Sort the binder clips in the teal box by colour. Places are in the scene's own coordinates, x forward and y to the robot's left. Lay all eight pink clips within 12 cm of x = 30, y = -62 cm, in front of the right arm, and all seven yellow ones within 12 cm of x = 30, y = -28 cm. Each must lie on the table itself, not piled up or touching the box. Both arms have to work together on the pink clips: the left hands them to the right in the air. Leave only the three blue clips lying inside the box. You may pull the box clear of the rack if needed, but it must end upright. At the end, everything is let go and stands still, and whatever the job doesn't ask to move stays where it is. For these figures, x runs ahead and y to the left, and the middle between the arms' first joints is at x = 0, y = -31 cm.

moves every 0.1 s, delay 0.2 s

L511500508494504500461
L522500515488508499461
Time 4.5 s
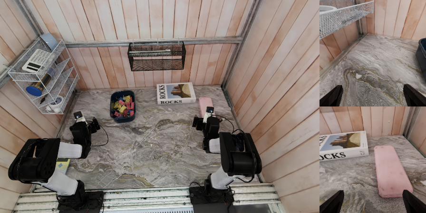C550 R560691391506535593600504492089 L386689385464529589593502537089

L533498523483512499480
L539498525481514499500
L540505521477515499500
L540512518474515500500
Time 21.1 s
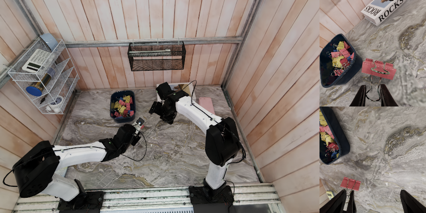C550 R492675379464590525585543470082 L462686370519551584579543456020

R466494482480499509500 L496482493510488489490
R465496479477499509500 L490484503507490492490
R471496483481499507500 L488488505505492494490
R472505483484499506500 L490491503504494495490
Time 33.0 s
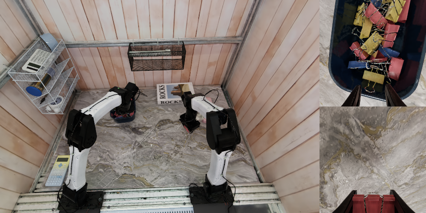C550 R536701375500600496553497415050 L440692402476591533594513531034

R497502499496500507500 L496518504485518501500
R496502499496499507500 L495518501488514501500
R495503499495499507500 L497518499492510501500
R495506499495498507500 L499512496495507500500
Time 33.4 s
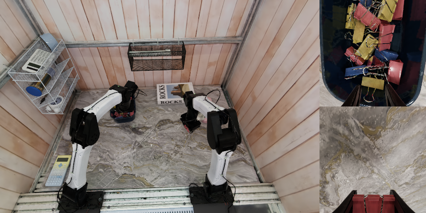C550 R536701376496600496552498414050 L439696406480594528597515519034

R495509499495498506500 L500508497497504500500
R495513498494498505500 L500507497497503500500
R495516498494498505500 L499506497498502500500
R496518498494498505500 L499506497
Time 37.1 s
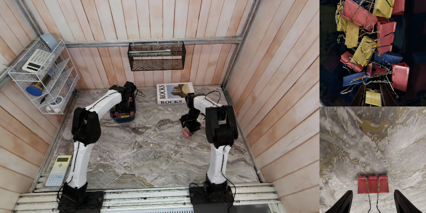C550 R536704376487598487553496415062 L438698408482595526598516511020

R516447479 L494467492495500502490
R508470483 L492488486493500503490
R502488487498498499500 L491504481491500504490
R501493493 L494504486493500503490
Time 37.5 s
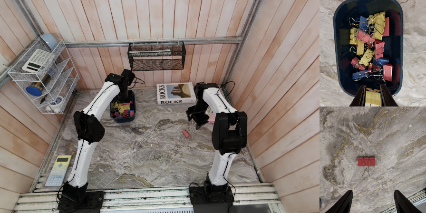C550 R542685373485598490552499414062 L440681412484594531598513512020

R500493497 L497503492496501502490
R500493499 L498502495497501501490
R500493500 L499500497
R500494500
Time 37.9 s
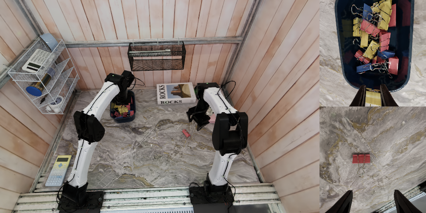C550 R542684371486598487553496415062 L438682408481595525598516511020

R500494501
R501496501
hold
hold
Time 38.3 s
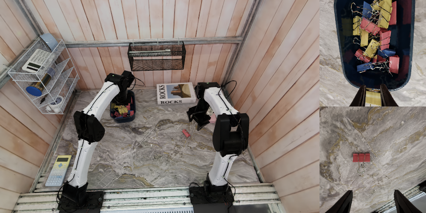C550 R542683370486598488553498415062 L438682408481595524598516511020

hold
hold
L500498501
L500498501
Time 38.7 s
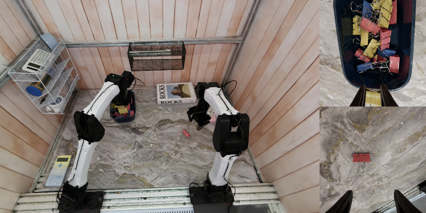C550 R542682371486598489553498415062 L438683407481595523598517511020

L500498501
L500498501
L500498501
L500498501
L501498501
L500498501
L501498501
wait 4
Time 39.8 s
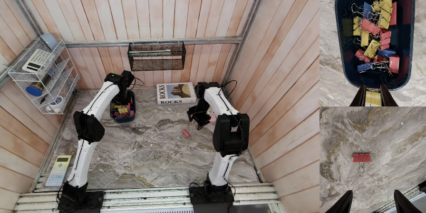C550 R542682371486598489553498415062 L438682408482595524598516511020

hold
L511499496501504500490
L522496492501508499490
L533497487502513498490
L544491483504517497490
L544487484505517496490
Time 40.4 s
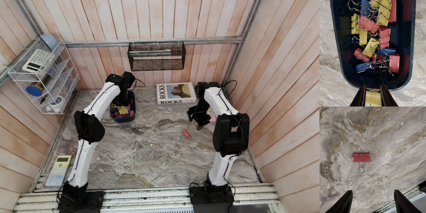C550 R542682371486598489553498415062 L440684406481596522598517507020

L544484486507517495490
L541486487507516494490
L539490484506516495490
L541492483505516495490
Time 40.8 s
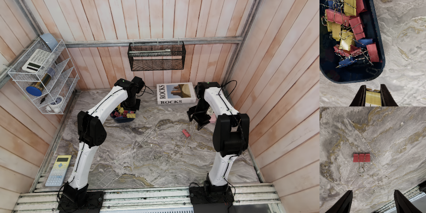C550 R542682371486598489553498415062 L453686400486596524598517490020

L543493482505517495490
L542494482505516495490
L541495481504516495490
L542494482504517495490
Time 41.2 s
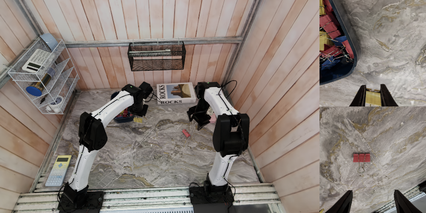C550 R542682371486598489553498415062 L465689393492596525595515474020

L541493483504516494490
L542495483505516494490
L542499482505516494490
L540499484505515494490
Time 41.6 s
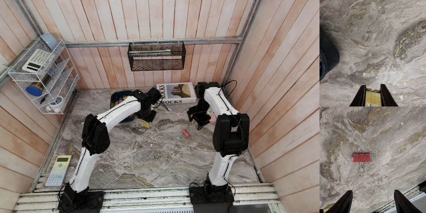C550 R542682371486598489553498415062 L477692387498596526590513458020

L536506486504513494490
L532513487504511495490
L521522490502507497490
L513525492501504498490
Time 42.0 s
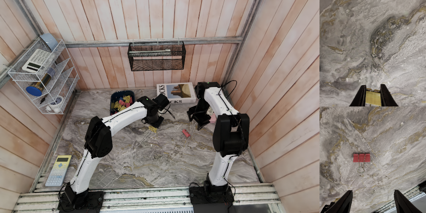C550 R542682371486598489553498415062 L488696381504596527583512446020

L508521496501502498490
L505518498501502499490
L506511499
L506507499
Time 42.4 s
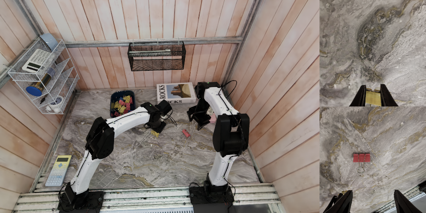C550 R542682371486598489553498415062 L490702378505596527581512442020

L505506498
L504506497
L504506497500501500515
L504505497500501500515
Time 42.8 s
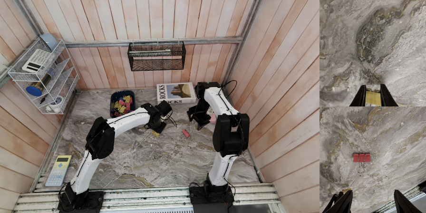C550 R542682371486598489553498415062 L491703379506596528581512442020

L501488496500501500511
L497470496
L484461505501506501500
L474454515502513502500
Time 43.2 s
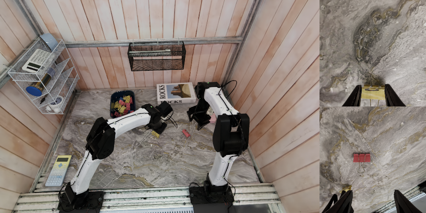C550 R542682371486598489553498415062 L492703378506596527580512441033

L465457521503517502500
L459459528504519502500
L464464526505518501500
L466471522504520501500
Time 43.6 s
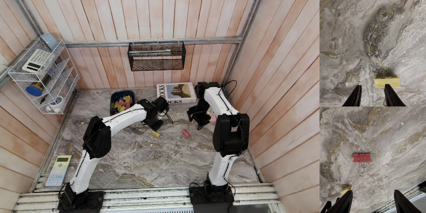C550 R542682371486598489553498415062 L485697381505596526573514433033

L467478520504520502500
L468480522504521501500
L468479525505522501500
L466478528506524501500
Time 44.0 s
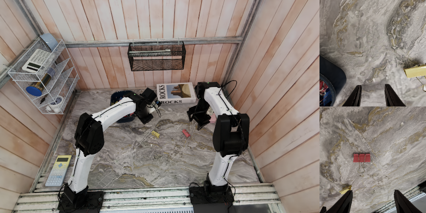C550 R542682371486598489553498415062 L473694389506596527560518422033

L476478521506520500500
L477479520507521500500
L476480522507522500500
L478481520506520499500
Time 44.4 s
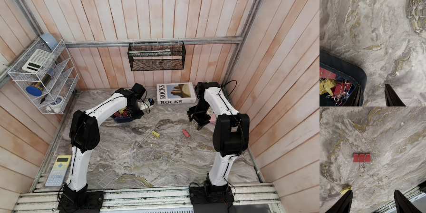C550 R542682371486598489553498415062 L461694397507596526544521413033

L474482523506520499500
L471484526506520500500
L476484525506519500500
L475487527506521500500
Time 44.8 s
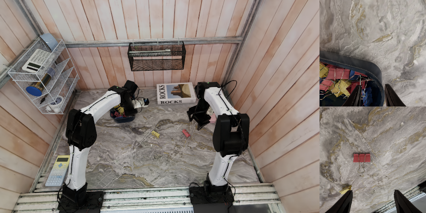C550 R542682371486598489553498415062 L452694403509596526527523406033

L476495525504521501500
L476500522503520501500
L484500513501515500500
L488498509501513500500
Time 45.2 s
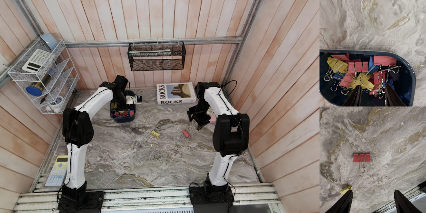C550 R542682371486598489553498415062 L443691411512595530510529405033

L491495509501512499500
L491495510501511499500
L492496508500509499500
L489498506499507499500
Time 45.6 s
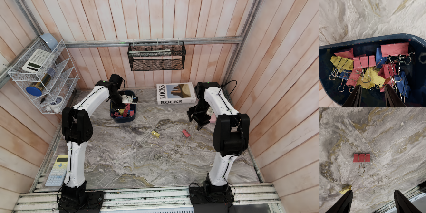C550 R542682371486598489553498415062 L438692415514594530497531405033

L491497504499506499500
L493497503499506499500
L494497503499505499500
L493497503500505498500
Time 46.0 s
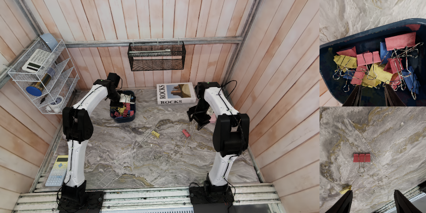C550 R542682371486598489553498415062 L434693418515594530490531406033

L494497502499504498500
L496496500499502498500
L499496500
L501496498
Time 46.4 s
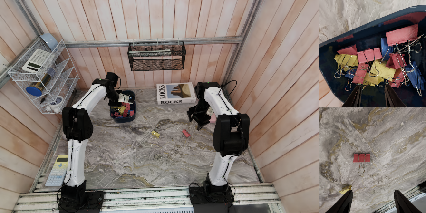C550 R542682371486598489553498415062 L432693419515594530486532406033

L501496499
L501496499
L500497499
L499498499
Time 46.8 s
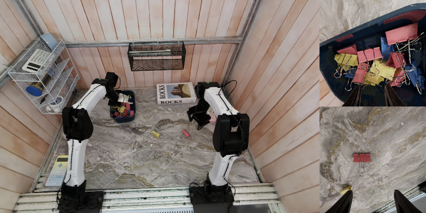C550 R542682371486598489553498415062 L432693419515594529485531406033

hold
hold
hold
hold
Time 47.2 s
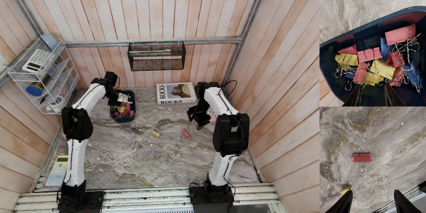C550 R542682371486598489553498415062 L432692419517594528486531406033

hold
L501502500501502496507
L501504500501504492507
L500506500501505489500
L500502501503505487500
L504500504504504490500
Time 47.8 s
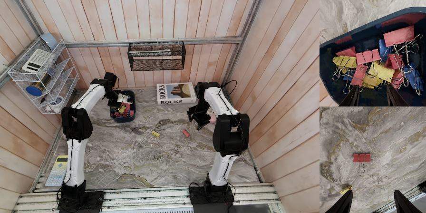C550 R542682371486598489553498415062 L432694419521594526486530406039

L508499505505504493500
L509492506506503496500
L507493504505502497500
L505493501503501498500
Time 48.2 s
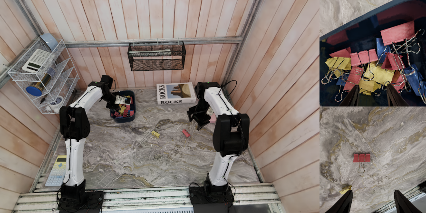C550 R542682371486598489553498415062 L431698419529592526486531406039

L505493501503501499500
L504492500
L504493500
L505496500
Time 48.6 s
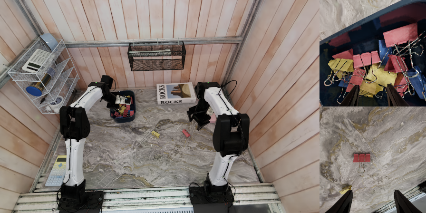C550 R542682371486598489553498415062 L431698420531591527486532406039

L506498501
L505496502
L505498503
L506500503
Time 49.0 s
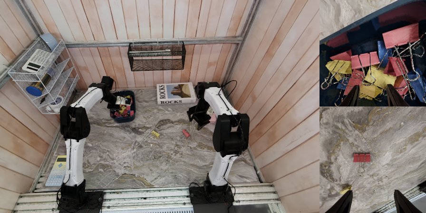C550 R542682371486598489553498415062 L432700420531591527486532406039

L506501504
L507503505
L507506505
L504507503
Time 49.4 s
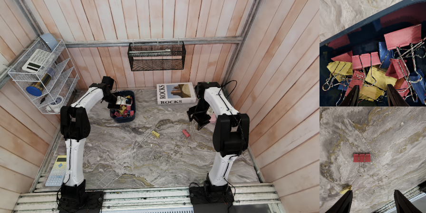C550 R542682371486598489553498415062 L433700420531591528485534407039

L502507502
L500508501
L500508501
L500508500
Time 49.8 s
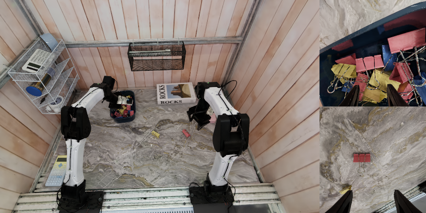C550 R542682371486598489553498415062 L434699421532590530485536408039

L500508500
L500508500
L500508500
L500507500
L500504500
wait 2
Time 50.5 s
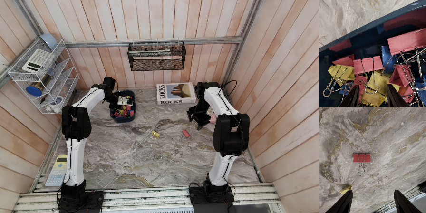C550 R542682371486598489553498415062 L434701421532590529485535407039

hold
L499500500500500500469
L499500500500500500469
L499500500500500500485
L499500500500500500490
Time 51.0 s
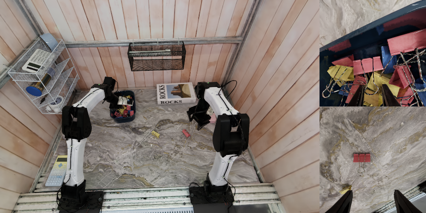C550 R542682371486598489553498415062 L434701421532590529485535407022

L499500500500500500490
L499500500500500500490
L508494501
L517489501
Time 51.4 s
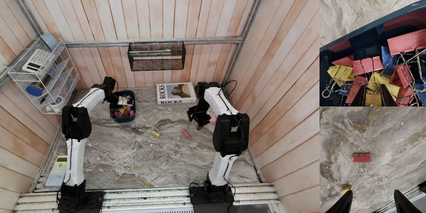C550 R542682371486598489553498415062 L434701421532590529485534407019

L513475501
L507463500
L492452499
L482450498
L483468494497499501490
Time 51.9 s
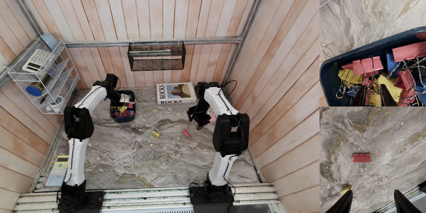C550 R542682371486598489553498415062 L439694423533590530484536408019

L487488490495500502490
L495505486493501502490
L498506490495502501490
L500501495
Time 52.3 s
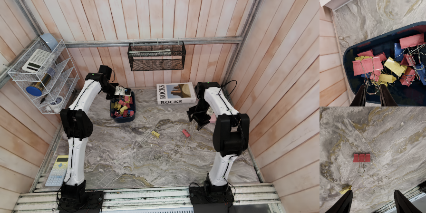C550 R542682371486598489553498415062 L434683424532589532487537408019

L500497497
L501496498
L501496500
L501497500
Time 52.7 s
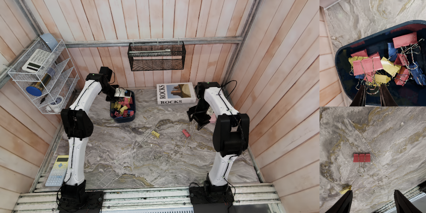C550 R542682371486598489553498415062 L433685422531591528486534407019

L501497501
L501498501
L501498500
hold
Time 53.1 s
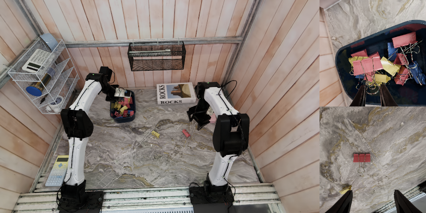C550 R542682371486598489553498415062 L433684422531591528485534407019

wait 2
R493500498505496498518 L505497493496493498490
R487499496510491496518 L509495485491487497490
R482498494515488493510 L513493478488482496490
R480493494519486492500 L514490473485479496490
R482490498522487492500 L513486470485476496490
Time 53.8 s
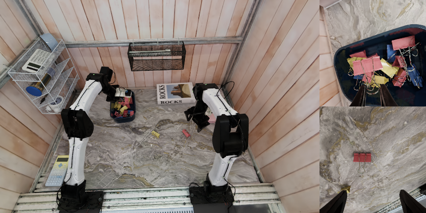C550 R540684370488599491557499418080 L435685421531591526491530405019

R484491500523487491500 L510481470485475497490
R485493501523487491500 L509478470486474497490
R485493502523487491500 L509479471486474497490
R485493503523488491500 L509481471485474497490
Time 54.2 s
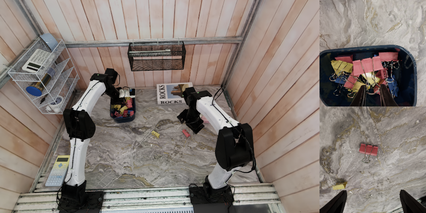C550 R532683366495600507569508428080 L440685413532593518511515402019

R484492504523488491500 L509483470484474497490
R484491504524488491500 L509484469484474497490
R484490504524488492500 L510483469484474497490
R485489505524488492500 L511481468485475496490
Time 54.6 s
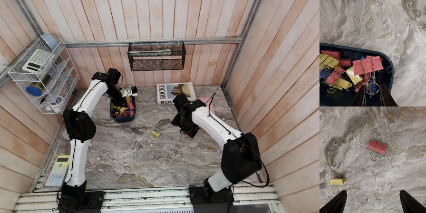C550 R526683363501597524580514442080 L444682406531594511533500406019

R484488506525488492500 L512481469485475496490
R484489505525488492500 L512483468484475496490
R483488505525488492500 L513483469484475496490
R483487505525488493500 L513484469484475496490
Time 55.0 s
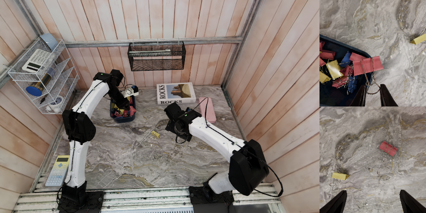C550 R519682361503591541590516459080 L449680399533594504553485417019

R482485506525488494500 L512484469484475496490
R482485506525489494500 L512483469485475496490
R481484506526489494500 L512482470485475496490
R481483505526489494500 L513482471485475496490
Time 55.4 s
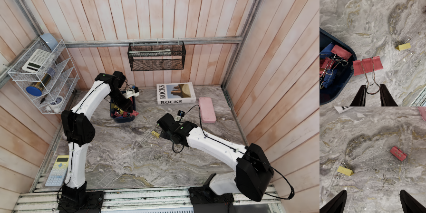C550 R513682358501582557596515477080 L453678391536593498569471434019

R481483504526489495500 L514483472485475496490
R481481504526489496500 L513484472485475496490
R480480504526488496500 L513485473485475496490
R479479504526488496500 L514484474486475496490
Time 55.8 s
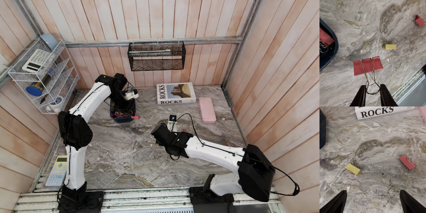C550 R506682357497570571599509495080 L458675382541591492581460457019

R478478503526488497500 L515484475487475495490
R478477502526488498500 L515484476487475495490
R477476502525489498500 L515484477487475495490
R477476501525489498500 L515484478487475495490
